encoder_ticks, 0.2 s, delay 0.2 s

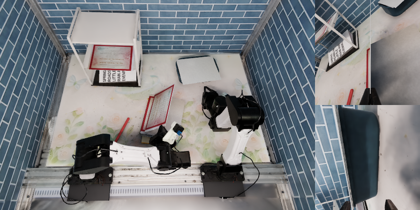R joints 2 117 28 73 -7 89, 434 -279 55, 95 14 -28, -28 -2 -96, 40. L joints -86 106 68 -45 -69 -44, 181 -23 152, 94 2 -35, -20 -79 -58, 2. Camera -123 17 963, 46 -3 -89, -2 -100 2
2065,3379,2364,2877,1969,3062,40,1070,3253,2825,1539,1258,1552,2

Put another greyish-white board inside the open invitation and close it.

2081,3465,2441,2983,1980,3069,40,1070,3253,2825,1539,1258,1552,0
